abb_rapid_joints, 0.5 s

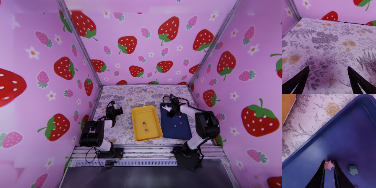R joints 11 98 55 -34 -10 -35, 324 -220 27, 20 21 -96, 71 -70 -1, 20. L joints 0 89 24 34 -1 -5, 383 305 64, 86 1 -51, 5 -100 7, 93. Camera -105 60 889, 63 0 -78, -1 -100 0
T_ROB_R: MoveAbsJ [10.5,97.9,55.4,-34.3,-10.4,-34.8], vmax, fine, tool0;
T_ROB_R: g_MoveTo 19.9;
T_ROB_L: MoveAbsJ [0.2,88.6,24.5,33.8,-1.0,-4.5], vmax, fine, tool0;
T_ROB_L: g_MoveTo 93.4;

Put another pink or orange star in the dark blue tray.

T_ROB_R: MoveAbsJ [10.7,98.5,53.9,-32.3,-10.6,-34.6], vmax, fine, tool0;
T_ROB_R: g_MoveTo 16.2;
